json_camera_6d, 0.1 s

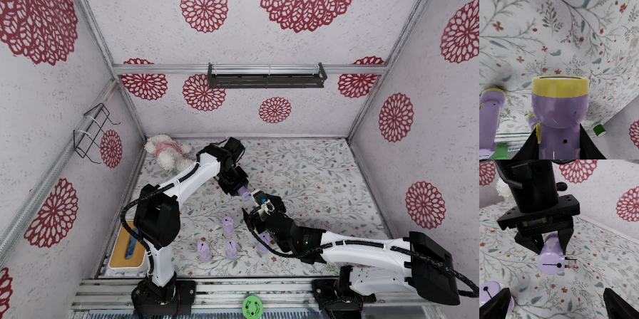R 58 154 761, -43 -44 79, 85 -48 19, 93. L 8 120 851, 39 56 73, 77 -64 8, 35. Camera 888, 0 -64 -77
{"right": {"position": [0.058, 0.154, 0.761], "rotation": [-0.296, -0.759, -0.580, 0.854, -0.483, 0.195], "gripper": 0.093}, "left": {"position": [0.008, 0.120, 0.851], "rotation": [-0.509, -0.528, 0.680, 0.767, -0.636, 0.080], "gripper": 0.035}}

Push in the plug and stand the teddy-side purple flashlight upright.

{"right": {"position": [0.058, 0.155, 0.761], "rotation": [-0.297, -0.758, -0.580, 0.854, -0.483, 0.195], "gripper": 0.094}, "left": {"position": [0.017, 0.120, 0.842], "rotation": [-0.528, -0.463, 0.712, 0.733, -0.672, 0.107], "gripper": 0.000}}
